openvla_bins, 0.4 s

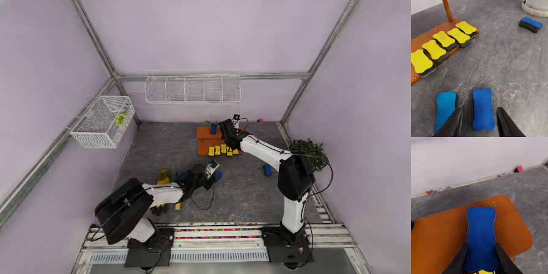R 161 -26 826, 23 -23 94, 95 25 -17, 31. L 44 205 759, 63 -7 78, 66 58 -48, 45. Camera 794, 0 -64 -77

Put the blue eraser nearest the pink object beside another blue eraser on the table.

138 142 93 138 111 114 41 130 48 113 129 98 87 139
